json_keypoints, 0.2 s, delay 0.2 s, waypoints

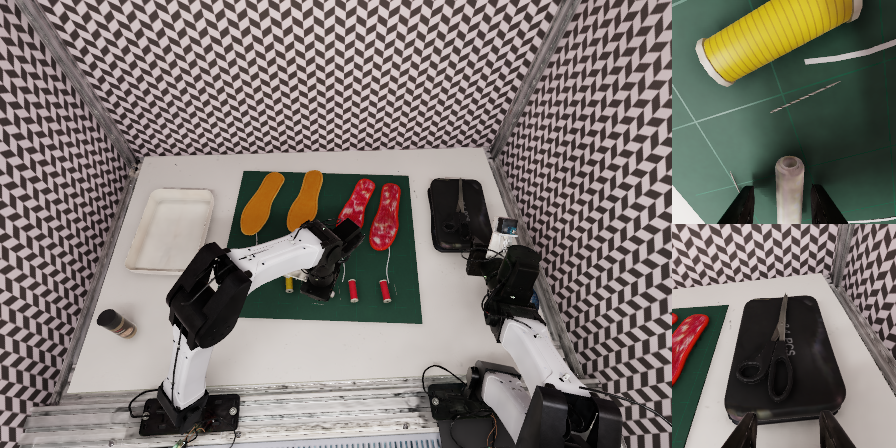R 320 -361 130, 91 -10 -39, -12 -99 -3, 38. L 259 23 23, 1 3 -100, 92 -38 0, 37. Camera -94 8 877, 54 -3 -84, -5 -100 1
{"right": {"points": [210.5, -348.6, 176.9, 323.8, -331.8, 130.8, 316.8, -389.6, 129.2]}, "left": {"points": [257.8, 19.5, 142.8, 285.3, 12.3, 22.9, 232.9, 34.0, 22.9]}}

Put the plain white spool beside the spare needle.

{"right": {"points": [210.2, -348.2, 176.6, 323.7, -332.3, 131.2, 316.7, -388.9, 129.7]}, "left": {"points": [257.5, 41.2, 212.9, 286.6, 32.2, 93.3, 233.5, 54.1, 92.5]}}
